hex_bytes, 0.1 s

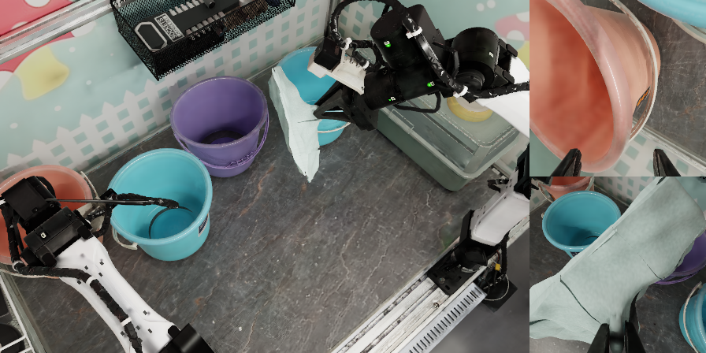R 98 570 478, -76 64 15, 20 0 98, 9. L -370 751 315, -41 85 33, 66 53 -54, 45. Camera 962, 0 86 52, 100 0 0

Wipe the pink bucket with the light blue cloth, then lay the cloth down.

800800800800800800FFF80280882E7FA7FC80392E
